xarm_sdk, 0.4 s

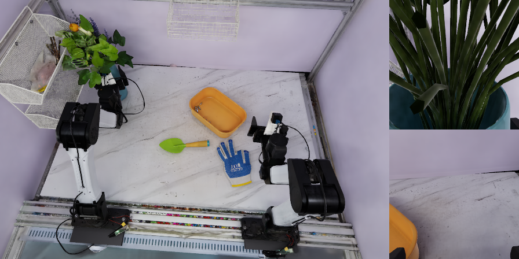R 387 -292 124, 98 -2 -18, -2 -100 -3, 88. L 566 370 167, 93 34 13, 34 -94 -1, 88. Camera -116 -36 915, 49 2 -87, 7 -100 1
right.set_servo_cartesian([387.1, -292.0, 124.3, -169.4, -79.7, -11.8])
right.set_gripper_position(850)
left.set_servo_cartesian([565.8, 369.7, 167.3, -4.7, -82.6, -155.3])
left.set_gripper_position(850)

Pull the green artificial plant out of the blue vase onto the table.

left.set_servo_cartesian([566.7, 370.9, 165.3, -3.5, -82.9, -156.7])
